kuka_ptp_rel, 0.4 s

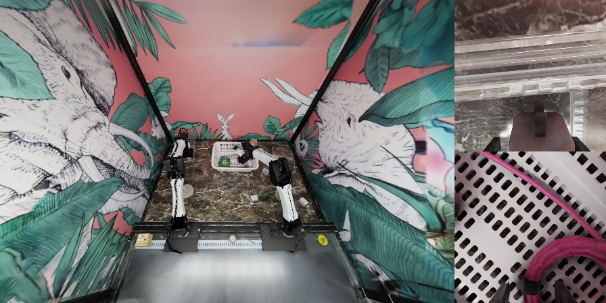R joints 24 136 108 -38 -8 -19, 497 -60 32, 31 29 -90, 69 -73 0, 37. L joints 9 151 138 -68 0 3, 534 375 22, 15 1 -99, 9 -100 0, 55. Camera -119 63 900, 63 -1 -77, 0 -100 2

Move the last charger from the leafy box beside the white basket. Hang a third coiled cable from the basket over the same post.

R: PTP_REL {A1 0.03, A2 0.08, A3 0.09, A4 -0.06, A5 0.01, A6 0.03}
R: GRIP(37.6)
L: PTP_REL {A1 0.11, A2 -0.13, A3 -0.29, A4 0.18, A5 0.02, A6 0.11}
L: GRIP(53.6)
